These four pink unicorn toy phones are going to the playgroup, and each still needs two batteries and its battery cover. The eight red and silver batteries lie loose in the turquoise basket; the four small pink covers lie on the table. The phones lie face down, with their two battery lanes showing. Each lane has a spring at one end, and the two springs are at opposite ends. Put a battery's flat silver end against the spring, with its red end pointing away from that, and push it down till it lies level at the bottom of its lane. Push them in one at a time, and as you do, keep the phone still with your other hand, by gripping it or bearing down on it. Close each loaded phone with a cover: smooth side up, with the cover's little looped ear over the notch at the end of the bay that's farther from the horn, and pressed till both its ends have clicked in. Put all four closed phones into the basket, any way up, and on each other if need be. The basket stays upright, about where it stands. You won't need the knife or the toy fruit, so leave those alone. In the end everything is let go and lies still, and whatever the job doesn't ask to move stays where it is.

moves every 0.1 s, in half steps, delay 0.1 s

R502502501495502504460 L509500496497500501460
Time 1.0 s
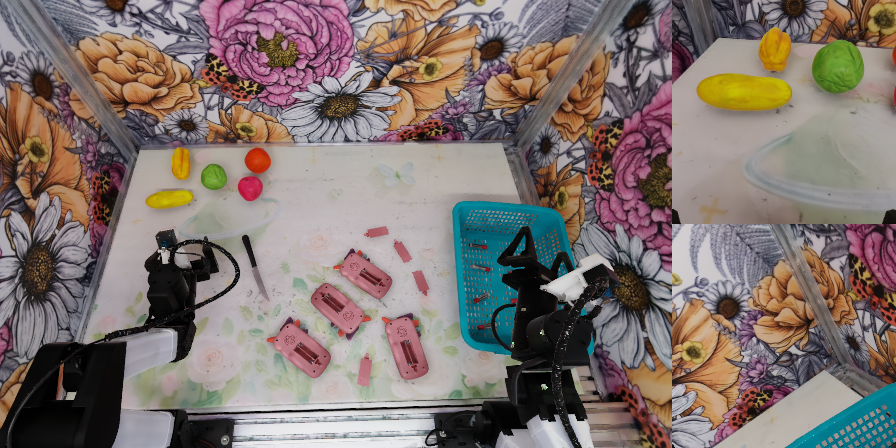C562 R592641317536495593584546471093 L414688339475530592597505525093

R502506501493502507460 L519502493494502501460
R505510503482506517460 L541502484489504502460
R510506504474510526476 L563496476486506503460
R511502505470514533485 L573498468482508505460
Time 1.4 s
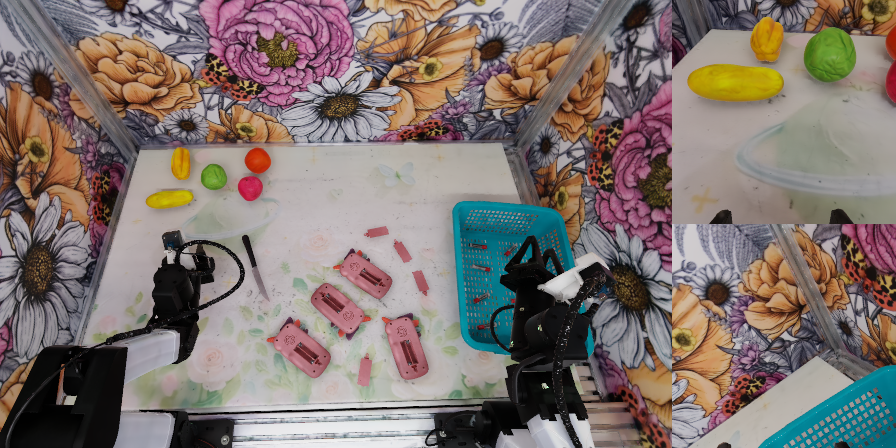C562 R592645318537505593581547465033 L420688337478534591598507521026

R512510503465516537500 L570506464478506505474
R513526499461518539500 L566514464475502505491
R512532496458518540500 L566512464474500507500
R514532493459520538500 L565504468475500505500
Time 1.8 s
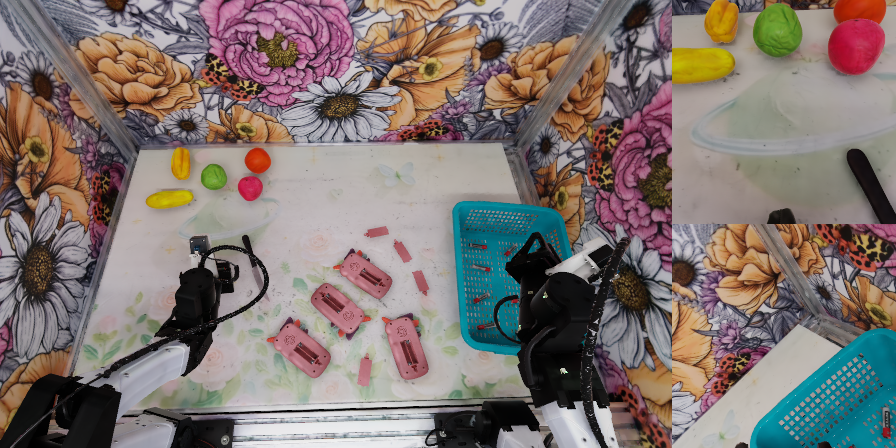C562 R593646320539526588571552453030 L432690332483542589599511513000

R514530493459520538500 L563500469477500507500
R514526490459522538500 L561500468477498507500
R511526490459520538500 L562504466476498508500
R506526490460522536500 L562502466477498509500
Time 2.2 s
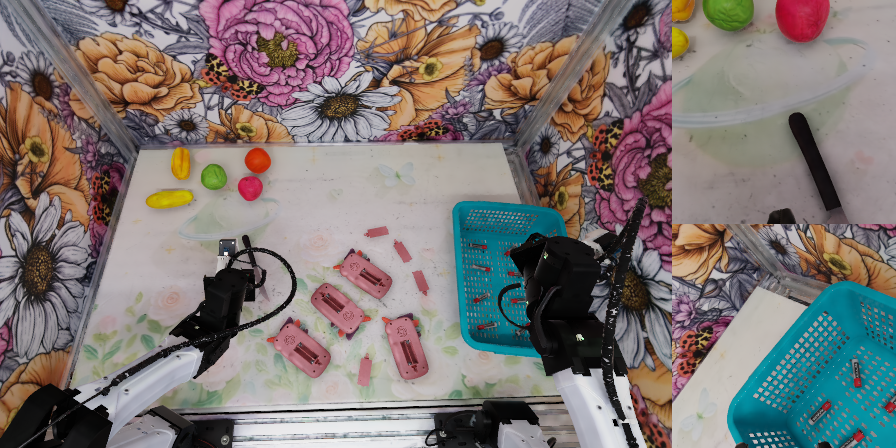C562 R595650321540551576557551436030 L445690327487551585599515506000

R506528487461526535500 L560504465479498510500
R503526488461530532500 L559510464481500514500
R507524485460534529500 L558512461482500517500
R508522484461536527500 L557508463485500519500
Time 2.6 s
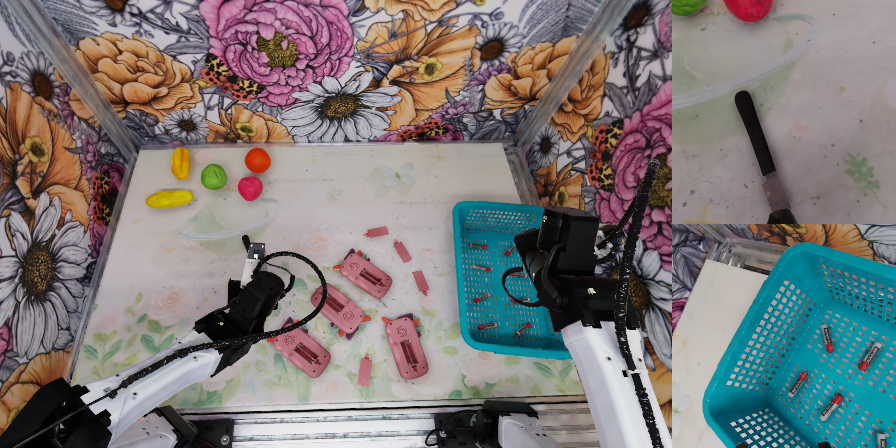C562 R596654322539571559540544420030 L458690322490559580598519499000

R510522480461538525500 L558504466487500520500
R510522478459538524500 L557502467490502522500
R508522477459538524500 L557502467494502525500
R507524474457538522500 L557502467497504527500
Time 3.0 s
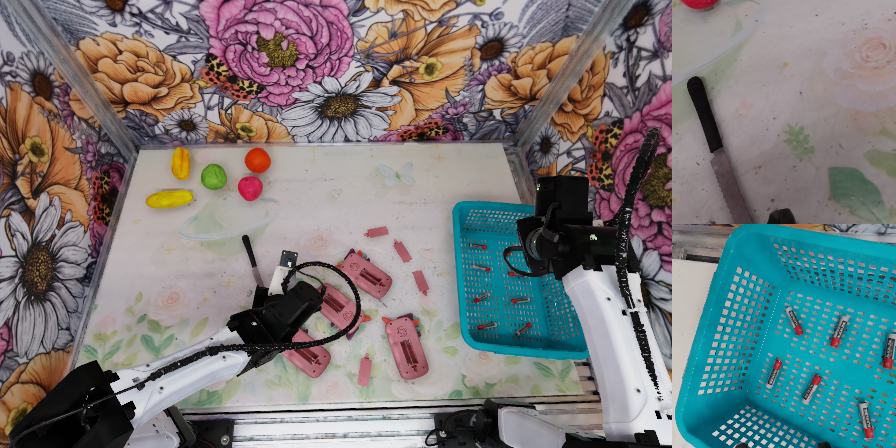C562 R598657324538584538521532408030 L471692317490563577596526491000

R506524473457538522500 L555500469501504529500
R504520472458536521500 L555498469502504530500
R503518469461534520500 L554496471502504530500
R500512467468526517500 L554496471502506530500
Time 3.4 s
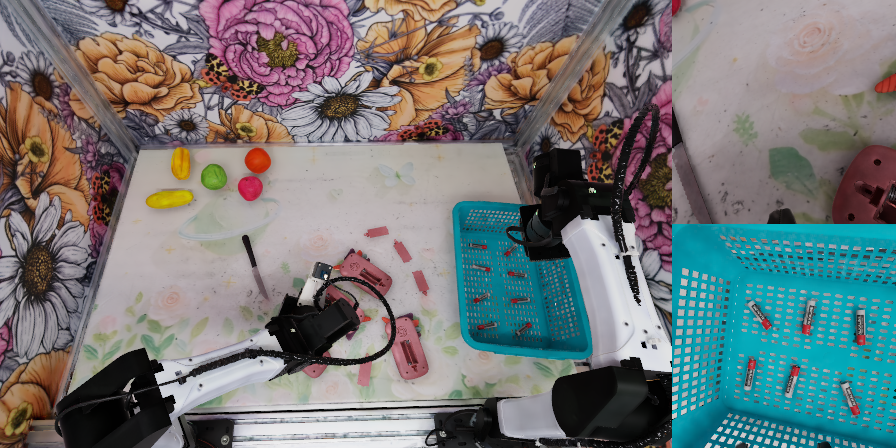C562 R600660325533593516502516401030 L484693312489564576592536483000

R498508466473520513500 L553496470504506531500
R495502466480514509500 L547496471504506531500
R495500471485508505500 L539496475505506529500
R497498475489506502500 L526494481504504527500
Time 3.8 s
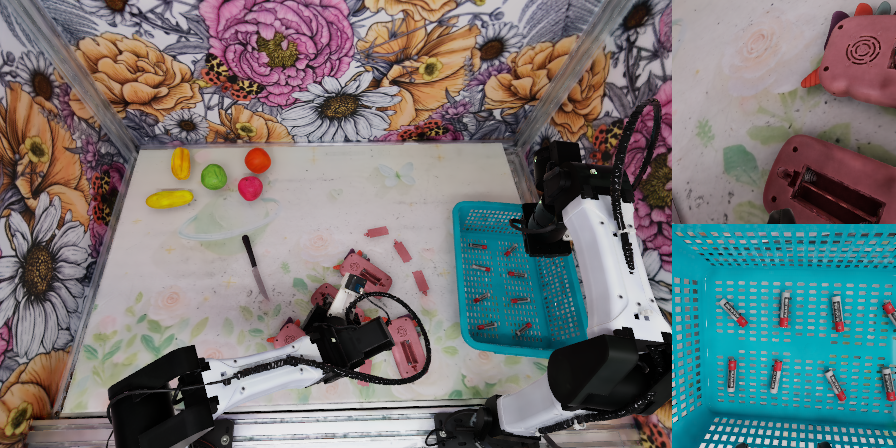C562 R600662323529596505493507401030 L499694306488563577585546476000

R500498478489504502500 L506492490505500522500
R499498480490504501500 L504492490504500519500
R501498484492502502500 L503492492505500518500
R500500488493502500500 L508492491505500518500
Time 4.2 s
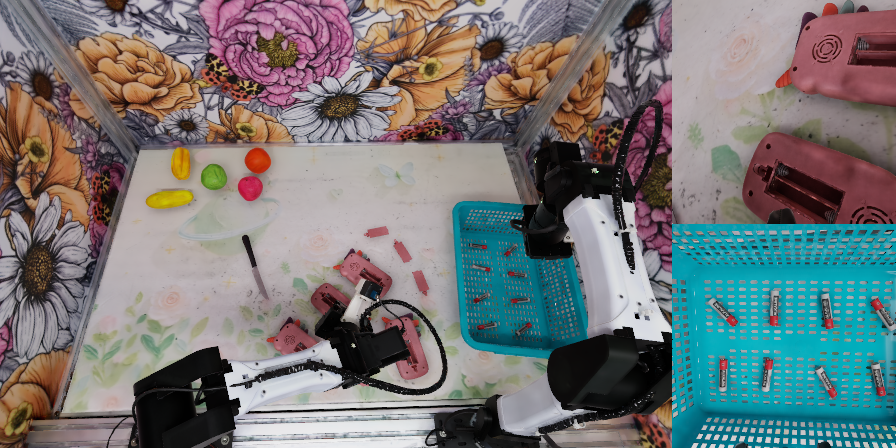C562 R599662322528596502491504400030 L502694304486562577582551474000

R502500494 L508492491506500516500
L506492494506500516500
L500492496506500516500
L500492496505500515500
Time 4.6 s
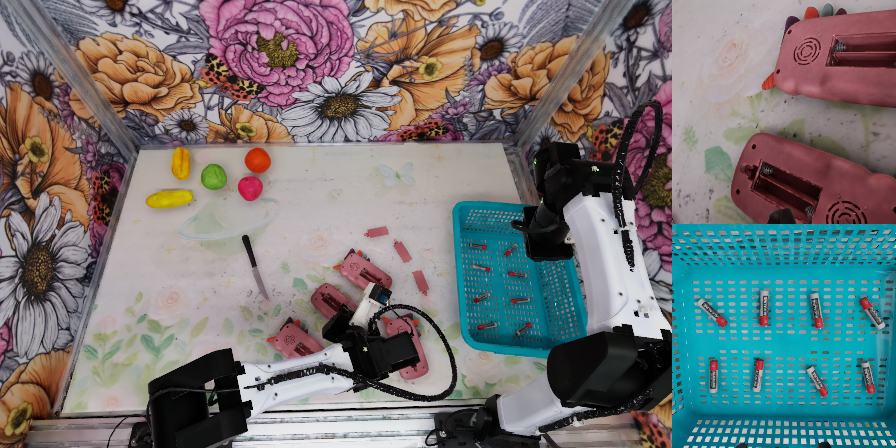C562 R599662321528596499491502400030 L505694303486562578580553473000

L502492494505500515500
L500492496506500513500
L497492498506500513500
L491492499507498512500
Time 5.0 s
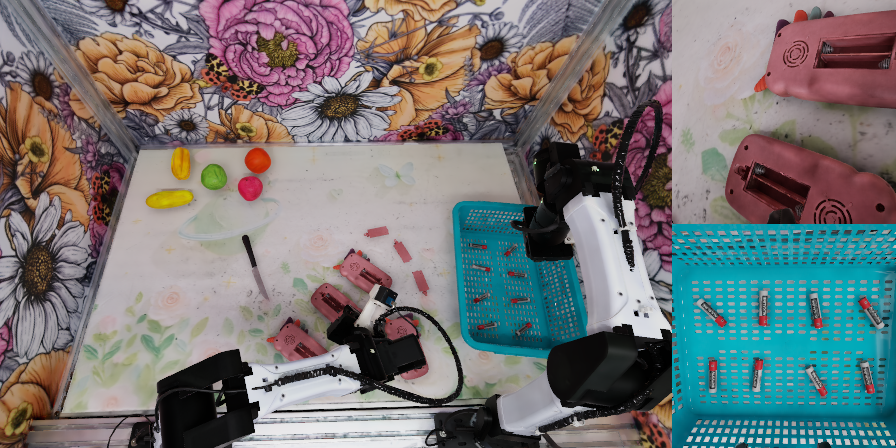C562 R599662321528596499491502400030 L507694302486562577579554471000

L490492501507498512500
L490492501507498512500
L490492501506498509500
L493492500505498508500
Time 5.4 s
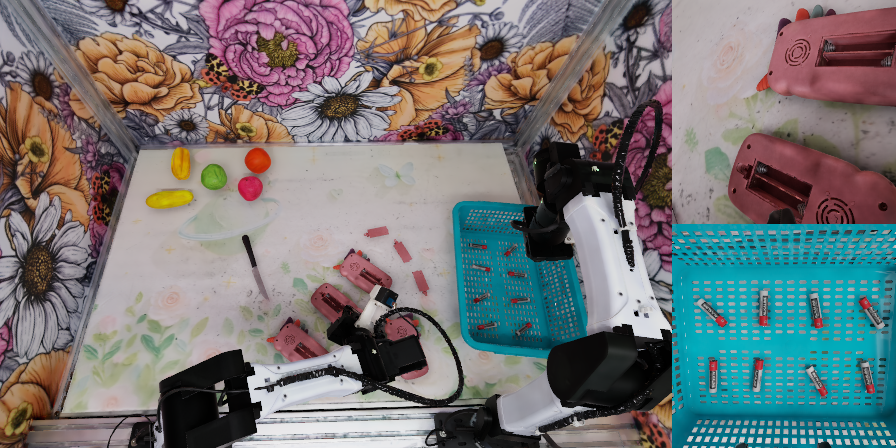C562 R600662321528596499491502400030 L507694302484561578578556472000

L493494500504500505500
L497496501
hold
hold
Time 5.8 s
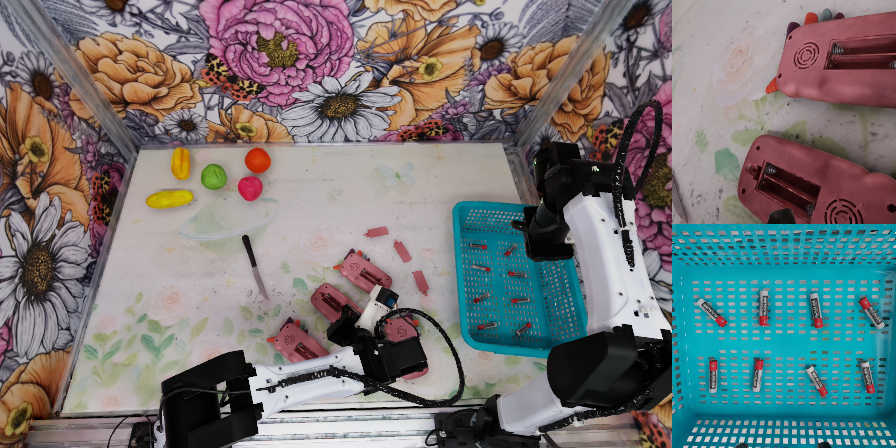C562 R600662321528596499491502400030 L506693303483558579577558474000

hold
hold
R498508503502500501500
R496516507501500503500
R492540512499498509500
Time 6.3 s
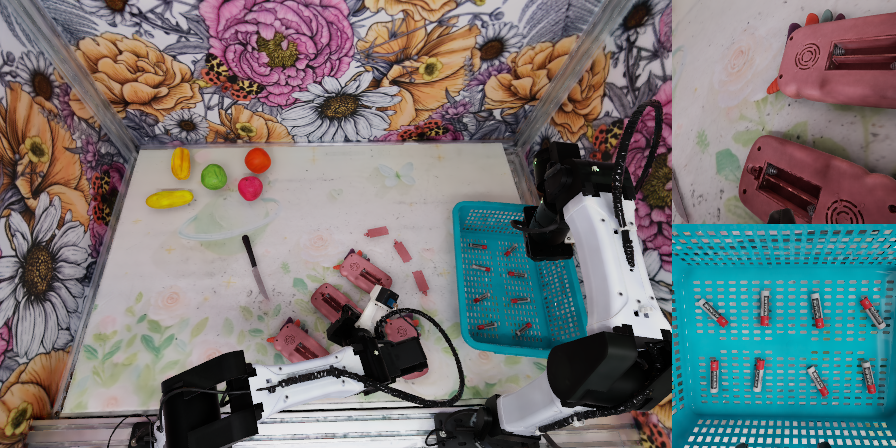C562 R600662321528596500491503400030 L506693303483558579577558474000

R486564515496498514500
R479586518495496518500 L497502498
R476592523495496523500 L497502498
R475590524498494525500 L497502498
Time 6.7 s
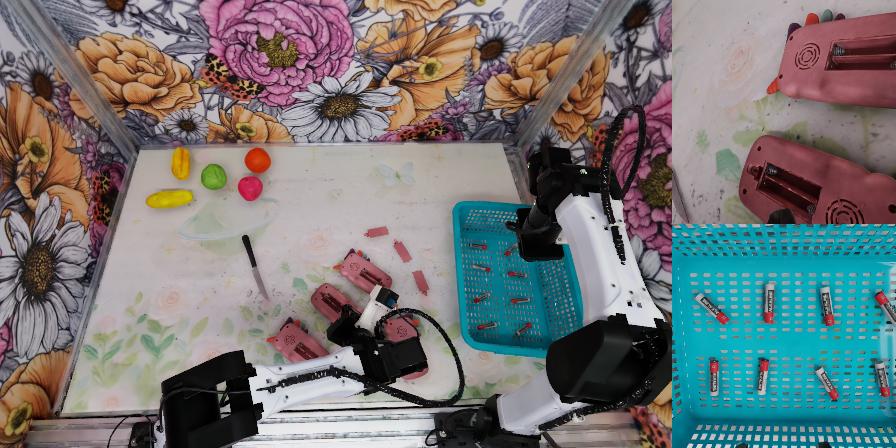C562 R598671324524597498491501400030 L506693303483558579577559474000

R474586526498494525500 L498502499
R472586525498494525500
R471588524500494526500
R474564514500494522500
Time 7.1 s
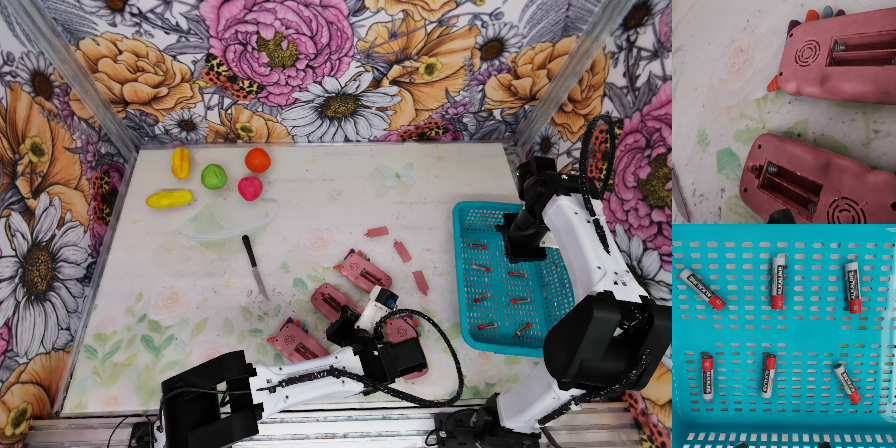C562 R596683328515599498492499400030 L506693303482558579576559474000

R476558511500494519500
R478552512500496519500
R477558509498496518500
R480550501496496517500
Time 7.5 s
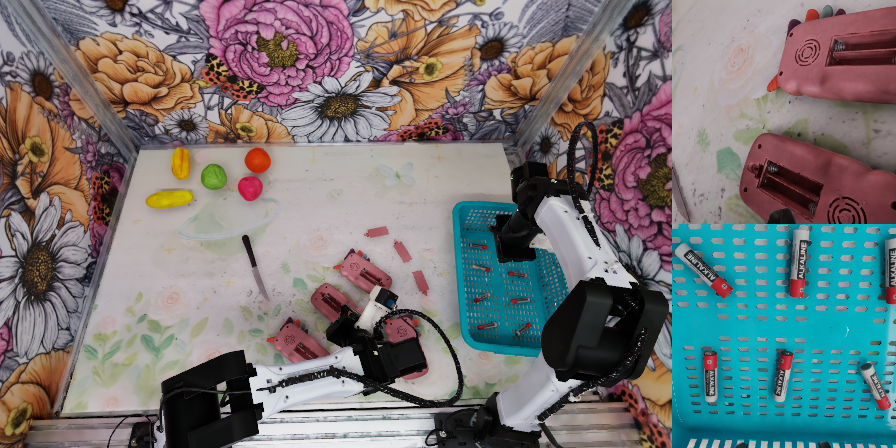C562 R595689331510600499493500400030 L506693302482558579576559474000

R479544499498496515500
R482536498498496515500
R482536495496496514500
R483538494494496513500
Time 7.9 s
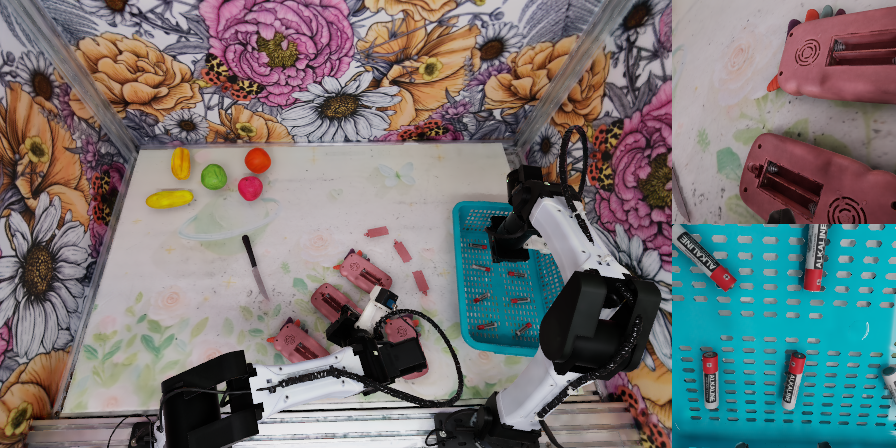C562 R594693333507600500494501400030 L506693302482558579576559474000

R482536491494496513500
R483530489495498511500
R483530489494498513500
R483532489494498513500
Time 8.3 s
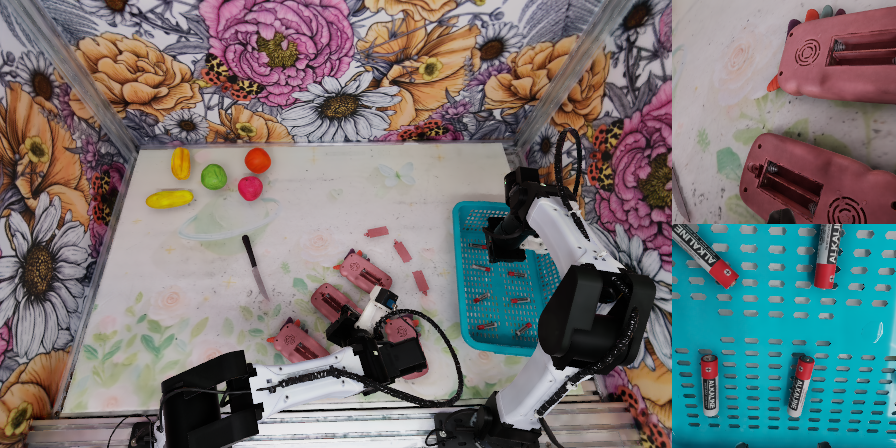C562 R593696334505600500494500400030 L506693302482558579576559474000

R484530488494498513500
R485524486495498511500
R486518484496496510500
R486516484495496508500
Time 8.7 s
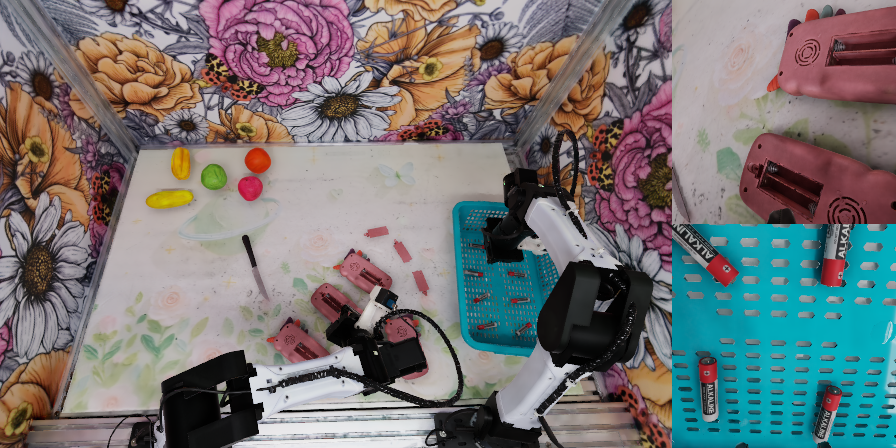C562 R593697334503600500494500400030 L506693302482558579576559474000

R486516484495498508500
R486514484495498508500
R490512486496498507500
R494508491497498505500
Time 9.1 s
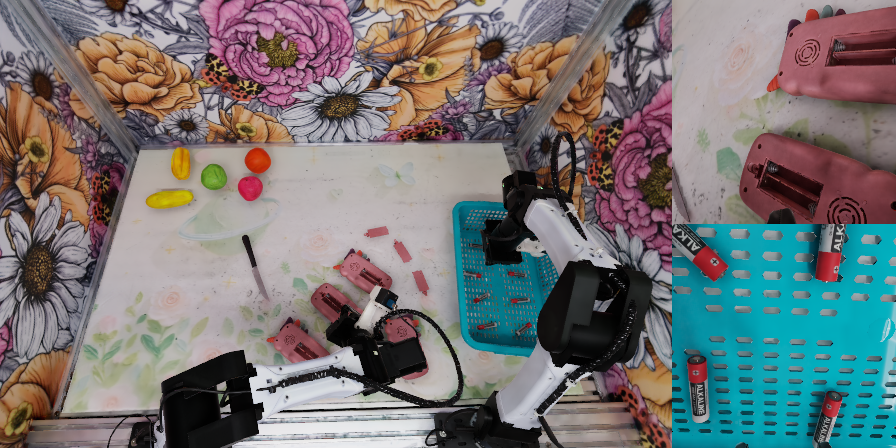C562 R592699333501600499495499400030 L506693302482558579576559474000

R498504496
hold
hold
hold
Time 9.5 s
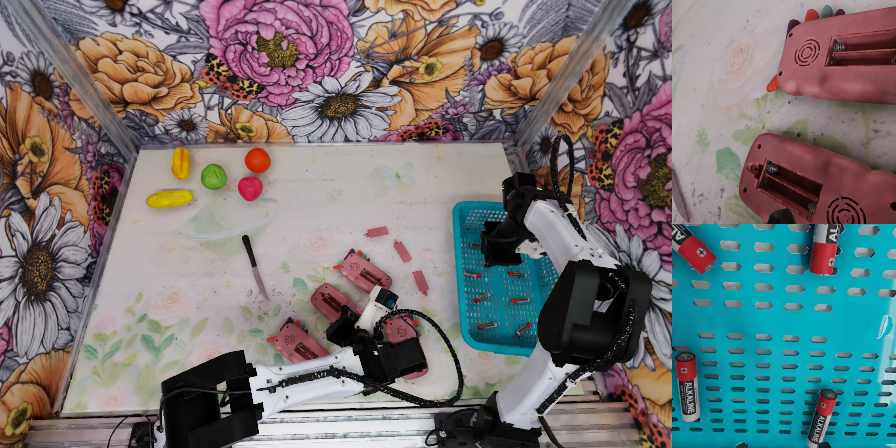C562 R591699333499600498496498400030 L506693302482558579576559473000

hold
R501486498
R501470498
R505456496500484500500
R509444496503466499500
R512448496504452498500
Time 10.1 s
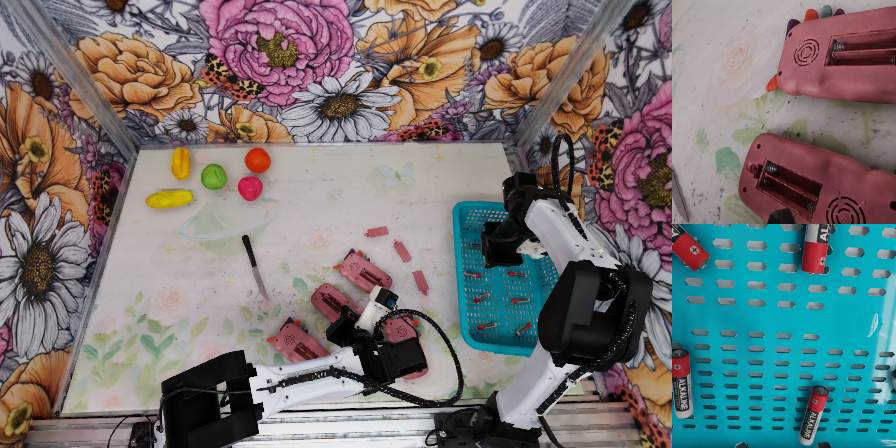C562 R591698332499600496499496400030 L506693302482558579576559473000

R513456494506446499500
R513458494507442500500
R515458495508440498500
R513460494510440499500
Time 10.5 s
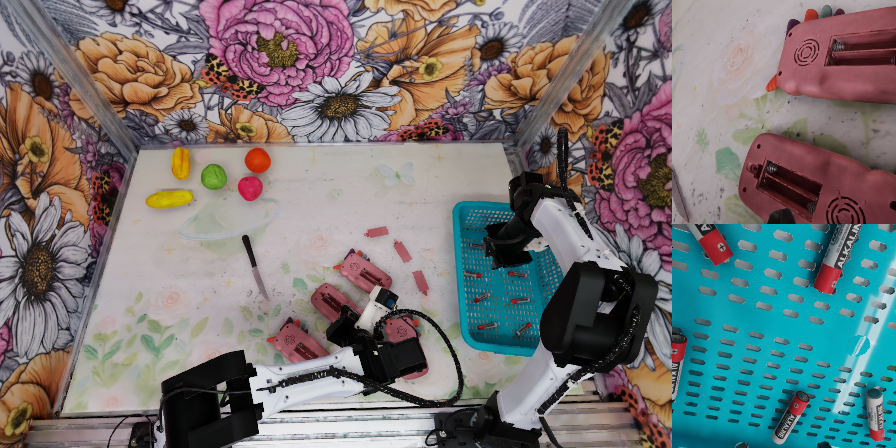C562 R594697330499600494527495404030 L506693302482558579576559473000

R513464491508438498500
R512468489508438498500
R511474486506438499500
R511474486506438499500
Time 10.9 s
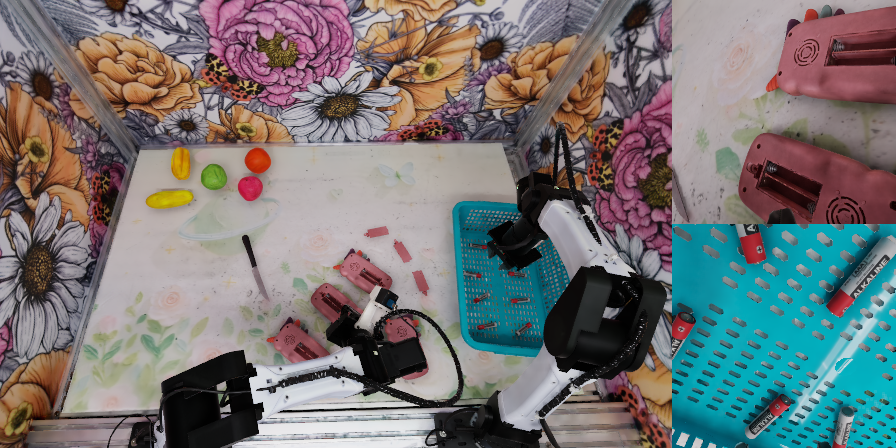C562 R595695328499600495550497413030 L506693302482558579576559473000

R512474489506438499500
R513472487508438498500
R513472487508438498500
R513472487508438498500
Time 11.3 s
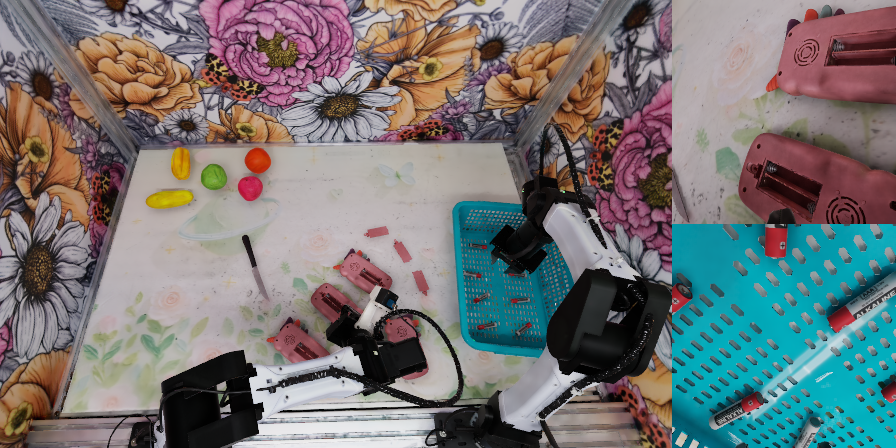C562 R597695326498600495573497431030 L506693302482558579576559473000

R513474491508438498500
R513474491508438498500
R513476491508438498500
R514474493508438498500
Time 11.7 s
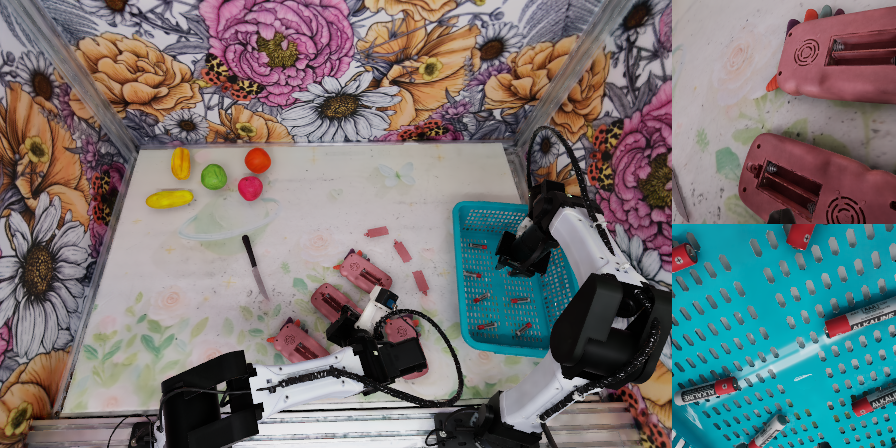C562 R599695323498600494591499458030 L506693302482558579576559473000

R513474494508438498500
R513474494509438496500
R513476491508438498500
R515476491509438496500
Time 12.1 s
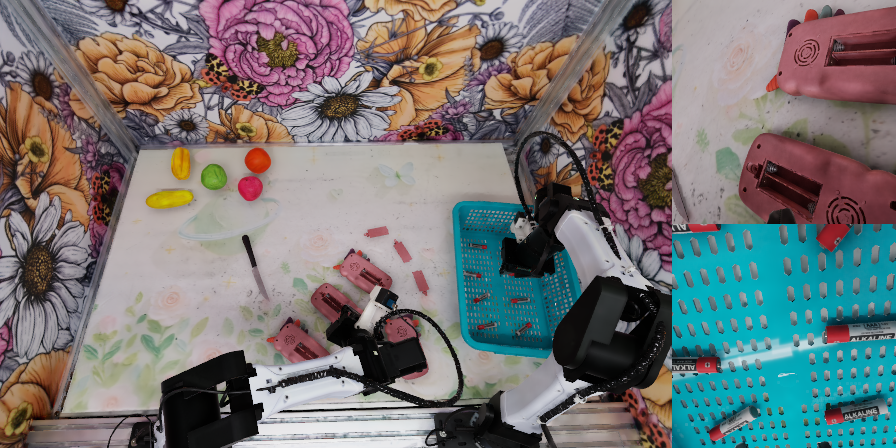C562 R601695321498600494599501485030 L506693302482558579576559473000

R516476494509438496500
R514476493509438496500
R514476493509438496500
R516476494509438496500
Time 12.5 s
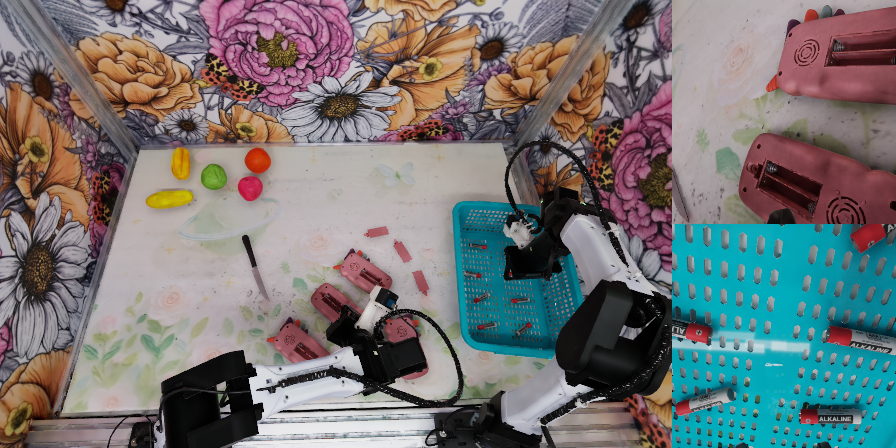C562 R603695319498600495599503514030 L506693302482558579576559473000

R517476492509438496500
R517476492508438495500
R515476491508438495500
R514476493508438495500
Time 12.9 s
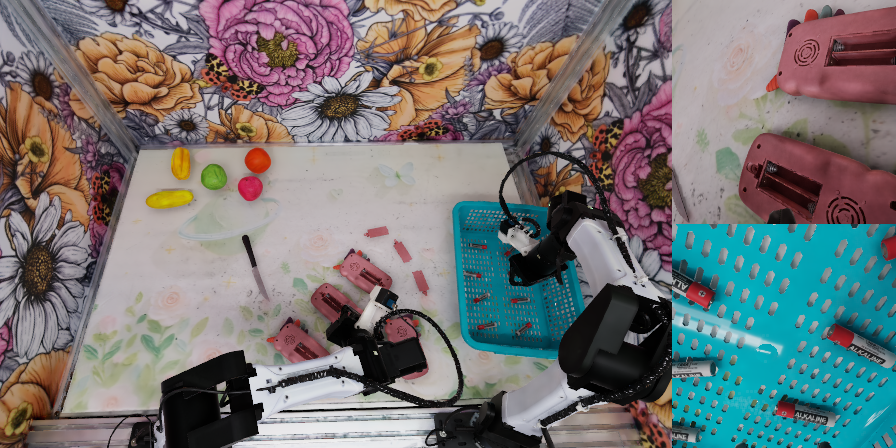C562 R605695317498600496591503541030 L506693302482558579576559473000

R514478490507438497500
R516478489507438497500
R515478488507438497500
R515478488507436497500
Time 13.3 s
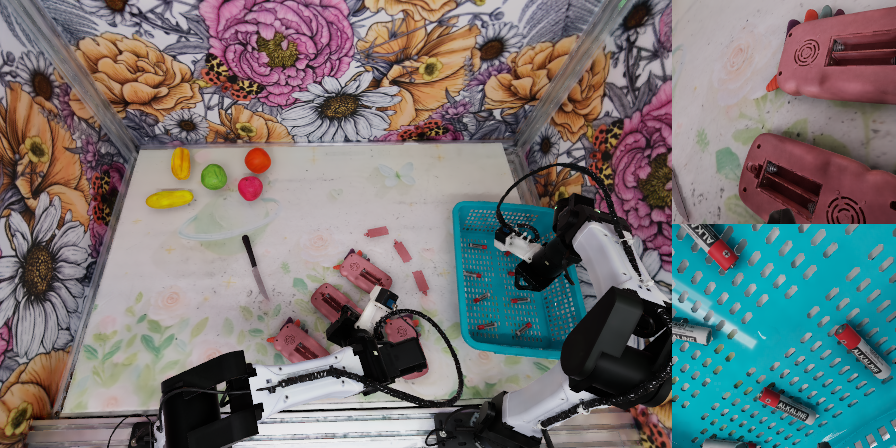C562 R607695316498600496578504563030 L506693302482558579576559473000

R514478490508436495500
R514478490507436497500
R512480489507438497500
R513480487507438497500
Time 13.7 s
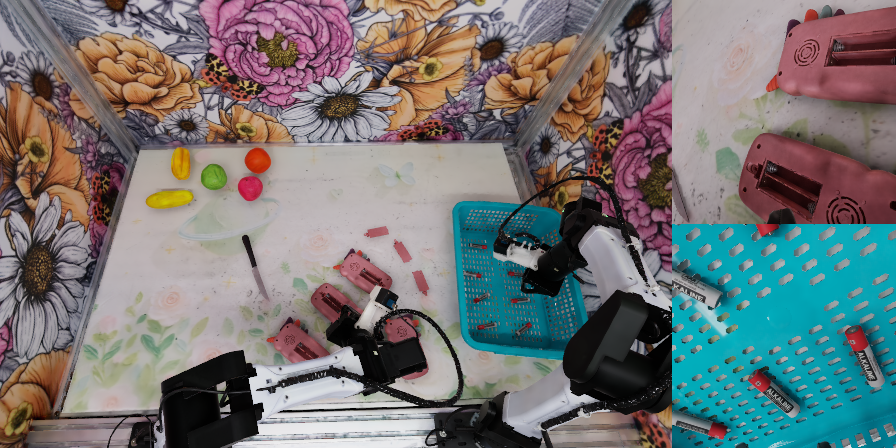C562 R610694314498600497553503585030 L506693302482558579576559473000

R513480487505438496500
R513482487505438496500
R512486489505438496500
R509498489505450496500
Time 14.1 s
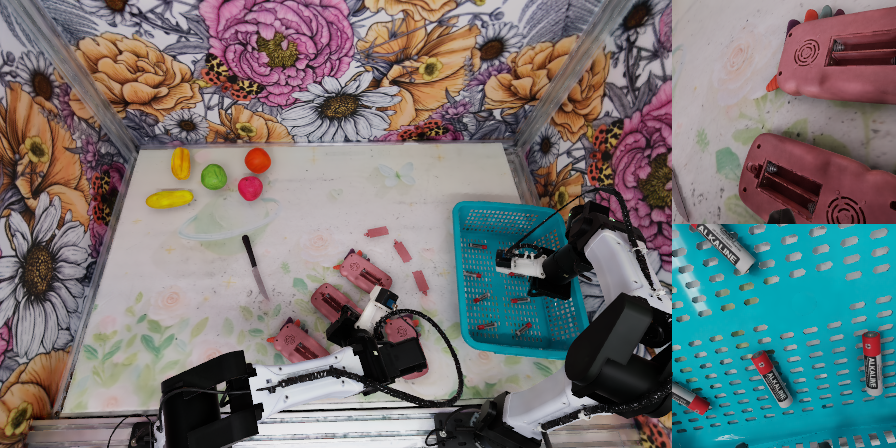C562 R612695312498600497531503595030 L506693302482558579576559473000

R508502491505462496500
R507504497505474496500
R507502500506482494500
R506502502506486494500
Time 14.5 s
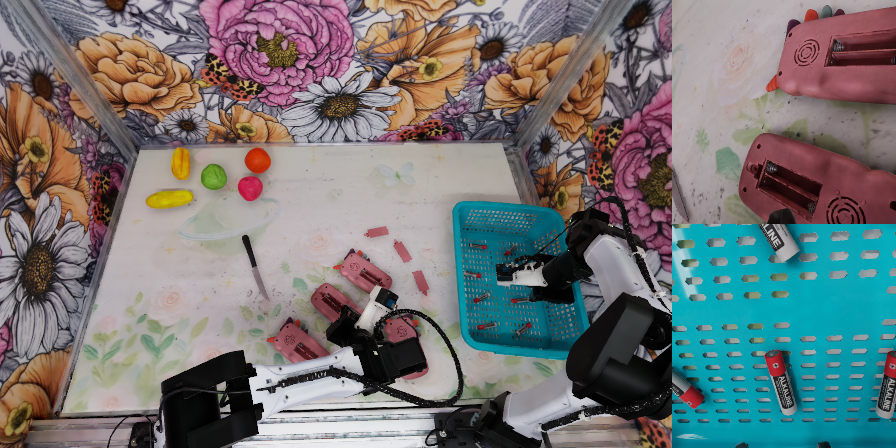C562 R613698311498600498512503599030 L506693302482558579576559473000

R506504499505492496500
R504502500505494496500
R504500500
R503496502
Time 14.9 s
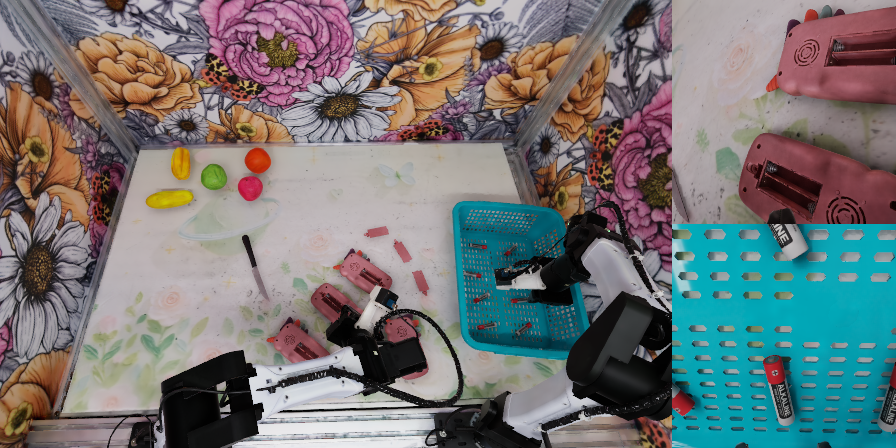C562 R613700311498600499509502600030 L506693302482558579576559473000

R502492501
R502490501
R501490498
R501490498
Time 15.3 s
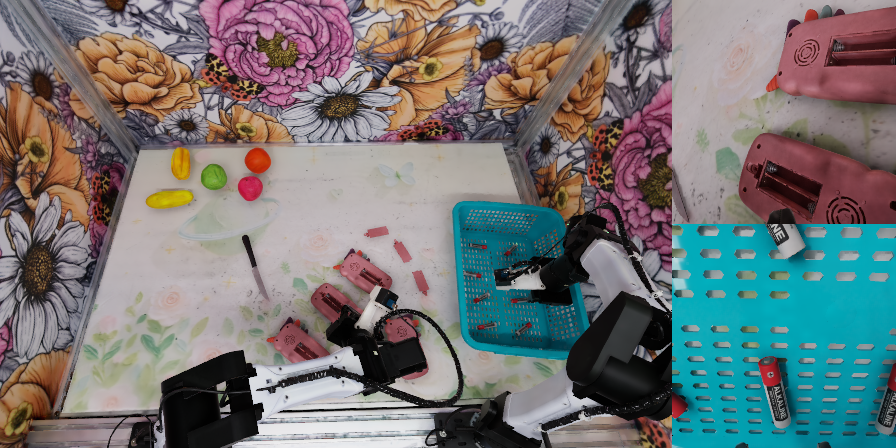C562 R613701311499600500508501600030 L506693302482558579576559473000

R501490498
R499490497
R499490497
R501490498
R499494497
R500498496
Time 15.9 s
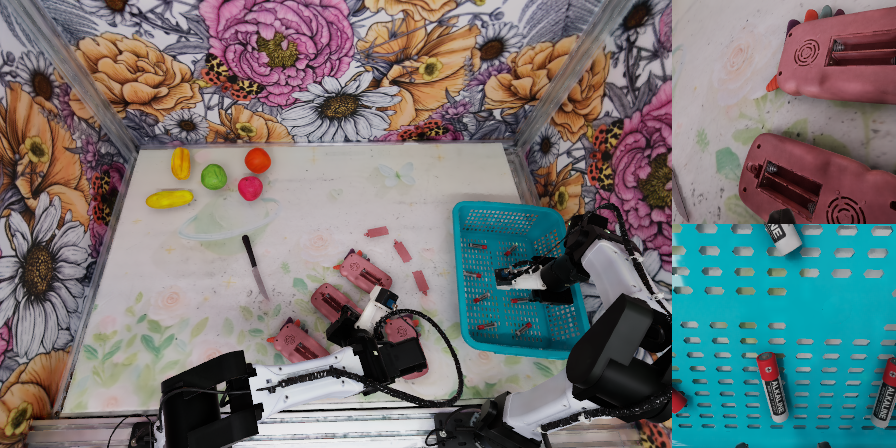C562 R613700311499600501508499600030 L506693302482558579576559473000

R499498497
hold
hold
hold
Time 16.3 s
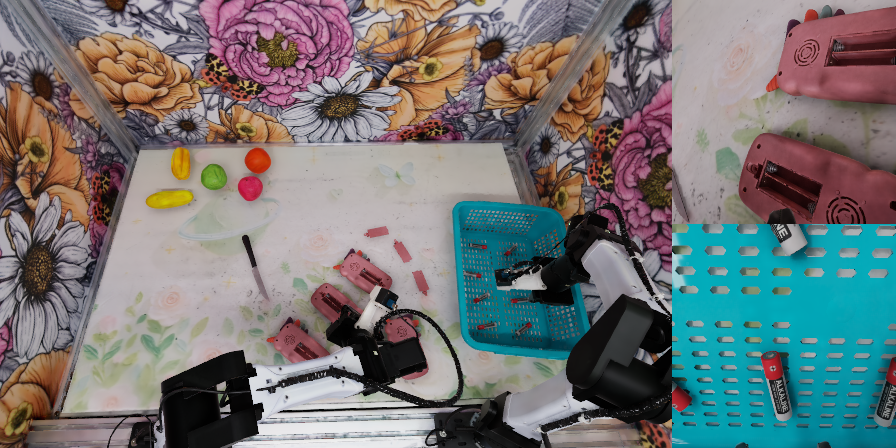C562 R613699311499600500508500600030 L506693302482558579576559473000

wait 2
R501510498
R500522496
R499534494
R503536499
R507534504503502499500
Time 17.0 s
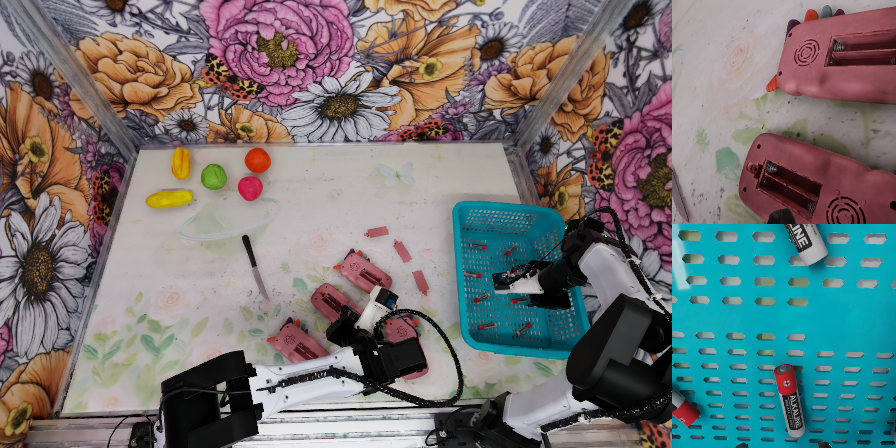C562 R612702309499600498507502600030 L506693302482558579576559473000

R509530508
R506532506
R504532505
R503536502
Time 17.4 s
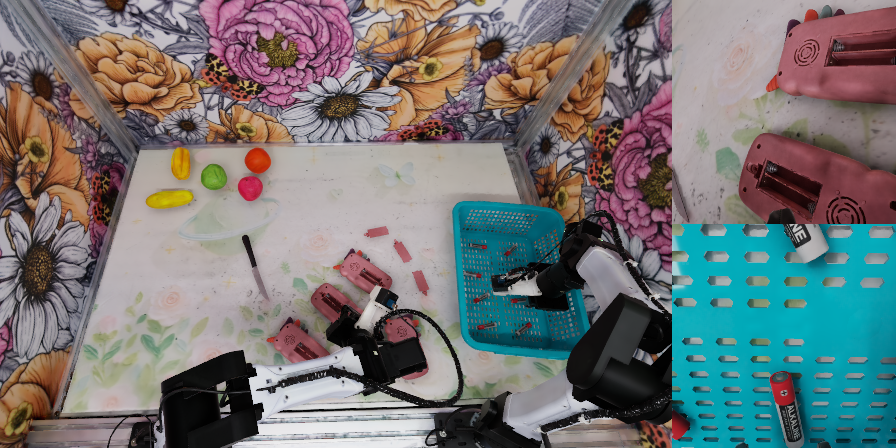C562 R613704309500600501508499600030 L506693302482558579576559473000

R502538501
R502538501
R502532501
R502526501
